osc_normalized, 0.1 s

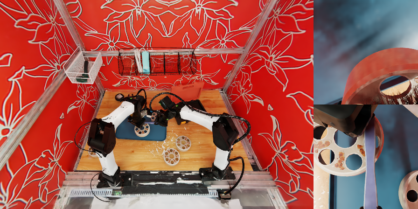R 304 43 130, 11 59 -80, 99 -16 2, 12. L 306 165 99, 0 0 -100, -60 -80 0, 41. Camera -143 45 865, 64 -2 -77, -5 -100 -2

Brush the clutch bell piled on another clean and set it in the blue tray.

[0.020, 0.007, -0.002, 0.000, 0.000, 0.000, 1.00, 0.001, -0.002, 0.002, 0.000, 0.000, 0.000, 0.55]
